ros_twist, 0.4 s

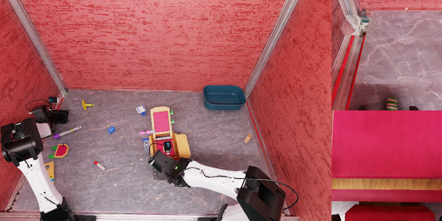R 218 -82 59, 49 9 -87, 17 -99 -1, 87. L 542 506 28, 88 5 -47, 5 -100 -1, 36. Camera -117 -55 872, 63 -1 -78, 1 -100 2

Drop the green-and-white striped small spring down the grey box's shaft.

right_twist: {linear: {x: -0.001, y: -0.001, z: -0.001}, angular: {x: 0.00, y: 0.00, z: 0.00}}
right_gripper: {position: 0.089}
left_twist: {linear: {x: 0.000, y: -0.001, z: -0.003}, angular: {x: 0.00, y: 0.01, z: 0.00}}
left_gripper: {position: 0.035}
